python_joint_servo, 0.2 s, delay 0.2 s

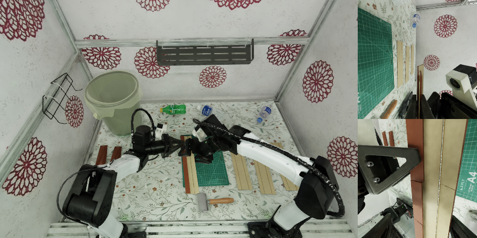R joints 39 94 77 -41 -28 53, 262 16 193, 8 66 -75, -5 -75 -66, 77. L joints -20 95 46 25 52 -67, 338 40 179, 25 -94 -24, 0 -25 97, 4. Camera -104 68 878, 64 -3 -77, -7 -100 -2
right.servo_j([0.686, 1.637, 1.342, -0.723, -0.490, 0.922])
right.gripper.move(0.077)
left.servo_j([-0.342, 1.663, 0.801, 0.444, 0.912, -1.172])
left.gripper.move(0.004)

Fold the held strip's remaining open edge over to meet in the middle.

right.servo_j([0.748, 1.768, 1.615, -1.001, -0.380, 0.895])
right.gripper.move(0.076)
left.servo_j([-0.340, 1.663, 0.801, 0.444, 0.913, -1.172])
left.gripper.move(0.000)
